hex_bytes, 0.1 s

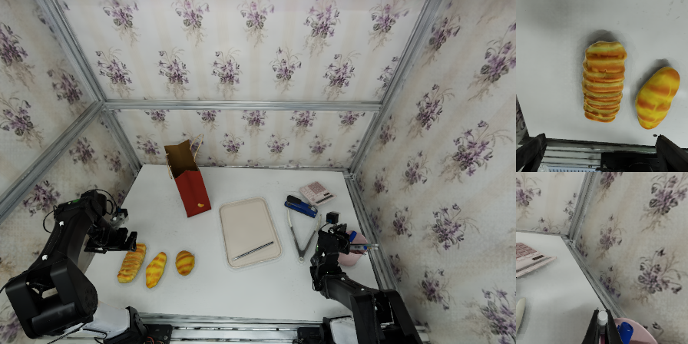R 318 717 403, 64 10 76, 72 -41 -56, 6. L -471 744 326, 0 100 -2, 100 0 3, 94. Camera 873, 1 73 68, 100 -1 0

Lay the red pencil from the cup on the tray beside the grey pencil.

81B8027F580D8027FDFFF800800800800800800013
